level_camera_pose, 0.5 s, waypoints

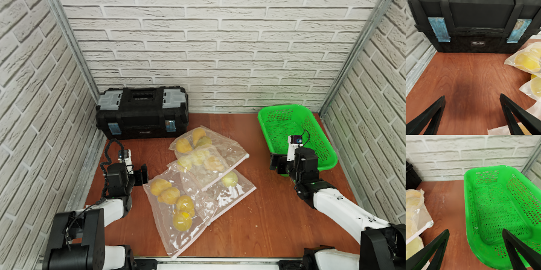R 318 738 498, -1 50 87, 100 3 -1, 91. L -284 801 481, -7 49 87, 100 -2 8, 91. Camera 887, 0 77 63, 100 0 0
R579684375499550587600503499091 L429700370493549587600498508091

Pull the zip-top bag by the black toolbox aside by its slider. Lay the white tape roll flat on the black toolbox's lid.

R567685377497551586600502503086 L428702351482572567596498528063
